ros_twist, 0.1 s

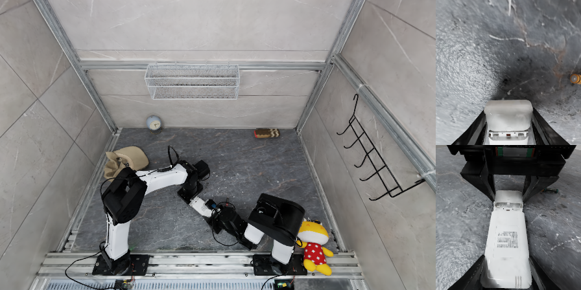R 202 -27 15, 56 66 -50, 77 -64 1, 53. L 277 61 21, 4 7 -100, 77 -64 -1, 53. Camera -127 -60 893, 64 -1 -77, 0 -100 1

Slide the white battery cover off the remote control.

right_twist: {linear: {x: 0.006, y: 0.000, z: 0.000}, angular: {x: 0.00, y: 0.00, z: 0.00}}
right_gripper: {position: 0.041}
left_twist: {linear: {x: 0.035, y: 0.039, z: 0.039}, angular: {x: -0.11, y: 0.08, z: 0.02}}
left_gripper: {position: 0.047}
